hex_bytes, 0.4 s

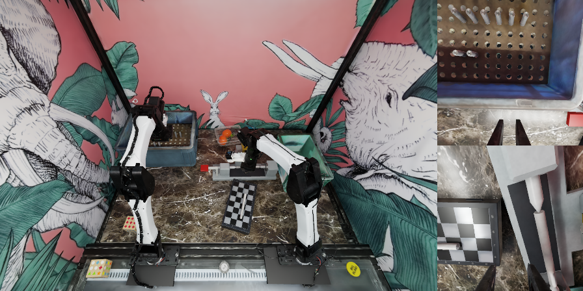R 141 764 475, -8 100 -3, 28 5 96, 33. L -251 640 567, 1 95 31, 100 -3 6, 14. Camera 879, 0 77 64, 100 0 0

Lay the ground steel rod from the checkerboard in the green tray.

72256380F7527B7D5094E95C50CA3786C8A5815CFC
